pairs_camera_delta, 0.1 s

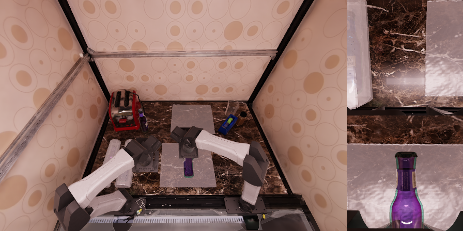R 76 242 811, 2 43 90, 100 -1 -1, 46. L -134 284 739, -2 43 90, 100 1 1, 70. Camera 876, 0 -64 -77

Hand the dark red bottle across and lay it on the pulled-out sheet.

R: position x=+0 y=+6 z=+9 rotation rx=+0.0 ry=-0.2 rz=-0.2 grip=-21 | L: position x=+0 y=+0 z=+0 rotation rx=+0.1 ry=+0.0 rz=+0.0 grip=+1
